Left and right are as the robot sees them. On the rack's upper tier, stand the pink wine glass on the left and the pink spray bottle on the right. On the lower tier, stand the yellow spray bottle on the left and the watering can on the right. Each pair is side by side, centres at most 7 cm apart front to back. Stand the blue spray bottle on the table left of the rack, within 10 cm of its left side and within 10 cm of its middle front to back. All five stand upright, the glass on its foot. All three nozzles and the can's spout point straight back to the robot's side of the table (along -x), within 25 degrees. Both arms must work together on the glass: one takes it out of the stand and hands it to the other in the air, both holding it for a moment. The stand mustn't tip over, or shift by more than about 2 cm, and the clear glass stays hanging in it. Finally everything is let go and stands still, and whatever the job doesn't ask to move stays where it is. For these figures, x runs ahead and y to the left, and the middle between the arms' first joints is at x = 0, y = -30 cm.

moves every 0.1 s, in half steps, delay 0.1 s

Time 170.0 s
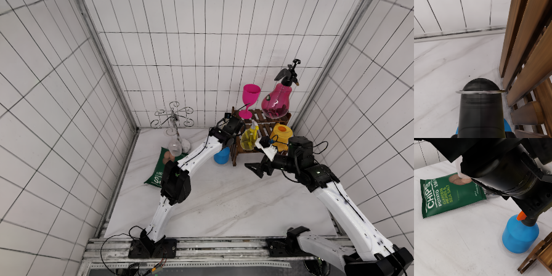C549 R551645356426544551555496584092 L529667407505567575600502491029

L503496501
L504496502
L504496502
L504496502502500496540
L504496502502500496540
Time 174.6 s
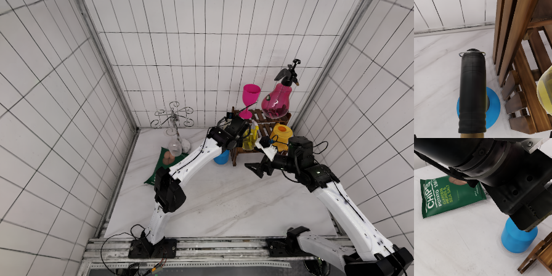C549 R551645356426544551555496584092 L530654391507567574599501490092

L479438443504494502500
L479450461504494500500
L480460475504496500500
L483464484504496500500
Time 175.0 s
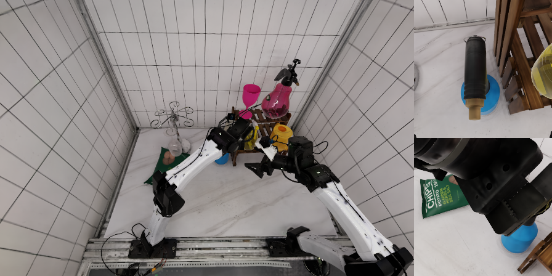C549 R551645356426544551555496584092 L529649384505568573600503491093

L485464488506498499500
L488464488506498499500
L489470490507498500500
L492472491506498499500
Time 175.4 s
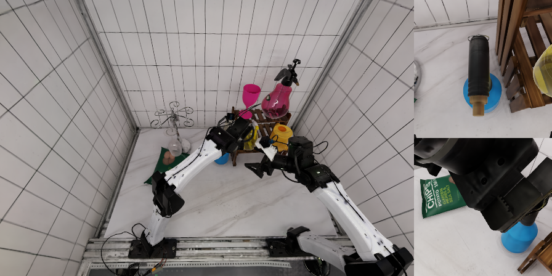C549 R551645356426544551555496584092 L528648383504568573600503491093

L495474491
L497484495
L499494498
hold
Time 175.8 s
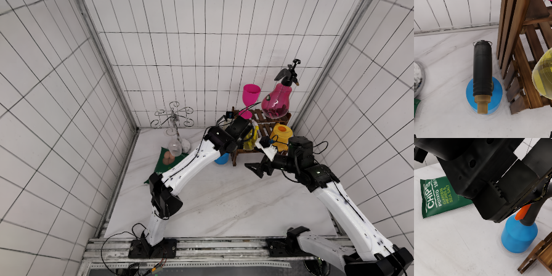C549 R551645356426544551555496584092 L527644382504566575600502492093

L503506501
L503506501
L503506501
L503506501
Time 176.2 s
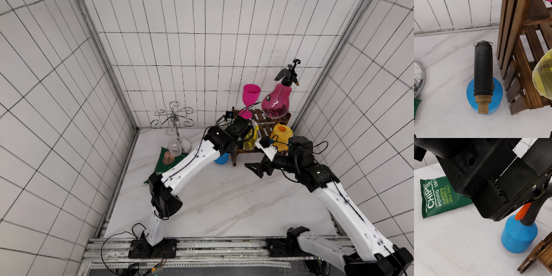C549 R551645356426544551555496584092 L527644382504566575600502492093

L503504501
L503504501
L503504501
L501504502
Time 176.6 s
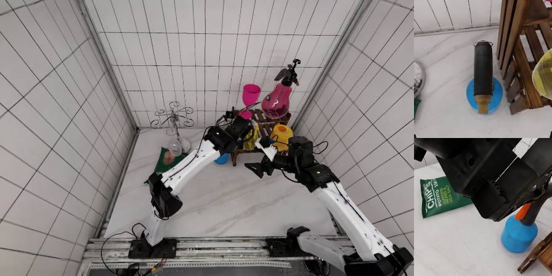C549 R551645356426544551555496584092 L527644382504566575600502492093

L501504502
L501504502
L501504502
L501504502
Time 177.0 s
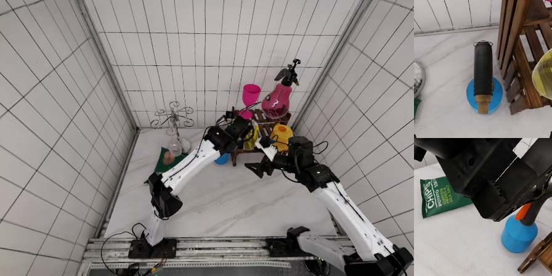C549 R551645356426544551555496584092 L527644382504566575600502492093

L503504501
L501504502
L501504502
L501504502
L501504502
L501504502
L503504501
L503504501
L503504501
done
